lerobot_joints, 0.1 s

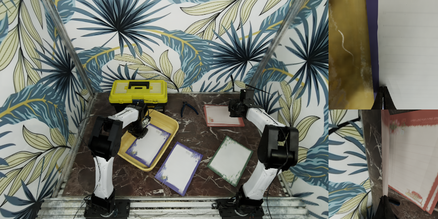R joints -8 106 77 -16 -5 86, 505 -351 133, 69 1 -73, -73 2 -69, 1. L joints -17 120 85 -56 -1 13, 364 195 17, -3 3 -100, -50 -86 -1, 0. Camera -112 55 883, 62 -1 -78, -1 -100 1
{"right_j1.pos": -7.7, "right_j2.pos": 106.5, "right_j3.pos": 77.1, "right_j4.pos": -16.4, "right_j5.pos": -5.4, "right_j6.pos": 85.8, "right_grip.pos": 1, "left_j1.pos": -17.3, "left_j2.pos": 120.1, "left_j3.pos": 84.6, "left_j4.pos": -55.6, "left_j5.pos": -1.3, "left_j6.pos": 12.5, "left_grip.pos": 0}

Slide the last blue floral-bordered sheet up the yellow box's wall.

{"right_j1.pos": -7.9, "right_j2.pos": 105.7, "right_j3.pos": 73.2, "right_j4.pos": -22.7, "right_j5.pos": -4.6, "right_j6.pos": 84.2, "right_grip.pos": 0, "left_j1.pos": -18.6, "left_j2.pos": 120.8, "left_j3.pos": 84.1, "left_j4.pos": -53.8, "left_j5.pos": 1.5, "left_j6.pos": 11.8, "left_grip.pos": 0}
